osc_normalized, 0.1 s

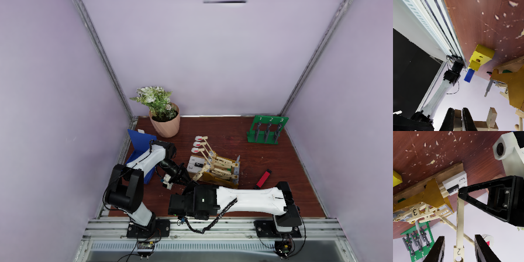R 127 78 216, 67 8 -73, 37 83 43, 33. L 164 111 153, -43 -73 -53, 88 -23 -41, 7. Camera -123 67 884, 64 1 -77, 0 -100 -1

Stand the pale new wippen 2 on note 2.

[0.000, 0.000, 0.000, 0.000, 0.000, 0.000, 0.24, 0.000, 0.000, 0.000, -0.003, -0.004, 0.002, 1.00]
